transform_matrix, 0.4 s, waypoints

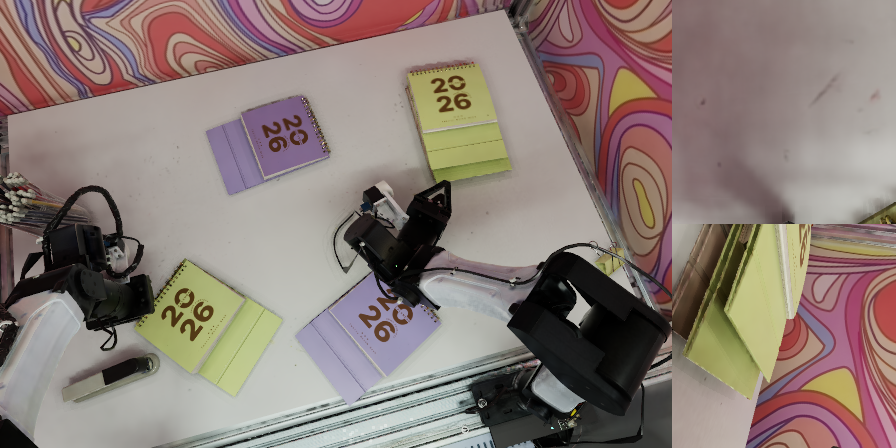R 355 -246 81, 67 -71 -22, 23 -8 97, 34. L 309 323 13, 3 3 -100, 3 -100 -3, 0. Camera 142 4 790, 28 -7 -96, -25 -97 0
right matrix: 0.710 0.226 0.667 0.355 0.697 -0.083 -0.713 -0.246 -0.106 0.971 -0.216 0.081; gripper: 0.034
left matrix: 0.999 0.031 0.034 0.309 0.030 -0.999 0.029 0.323 0.035 -0.028 -0.999 0.013; gripper: 0.000

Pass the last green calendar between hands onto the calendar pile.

right matrix: 0.710 0.225 0.668 0.355 0.697 -0.084 -0.712 -0.246 -0.104 0.971 -0.216 0.081
left matrix: 1.000 0.023 0.019 0.283 0.023 -1.000 0.002 0.301 0.019 -0.001 -1.000 0.018
